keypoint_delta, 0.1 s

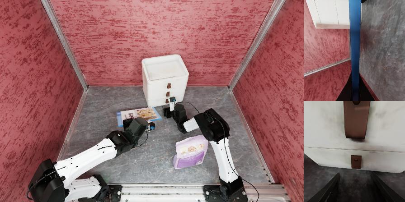R 123 854 658, -33 32 89, 94 1 35, 72. L -105 685 423, -13 52 84, 7 85 -52, 9. Camera 879, 1 77 64, 100 -1 0

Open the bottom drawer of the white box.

R498495503500482508510481507 L500500500499492505501508495
